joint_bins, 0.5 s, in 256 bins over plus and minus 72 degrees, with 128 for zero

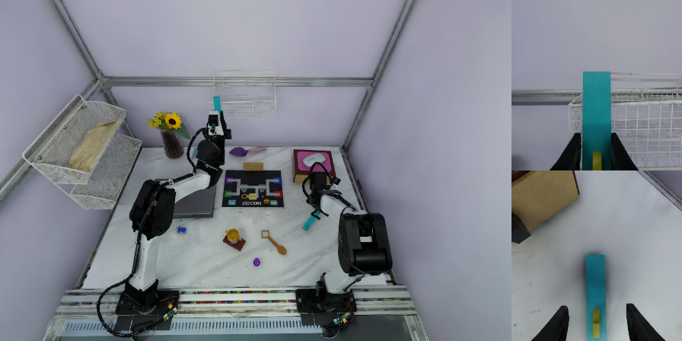R joints 2 91 51 -23 22 38, 353 -353 57, 42 -36 -83, -66 -75 0, 53. L joints -28 125 94 59 -26 14, 571 77 356, 91 0 41, 1 -100 -1, 24. Camera -130 -54 881, 63 -1 -78, -1 -100 1

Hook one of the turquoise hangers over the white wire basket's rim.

128 128 128 128 128 128 148 129 133 132 128 128 127 0
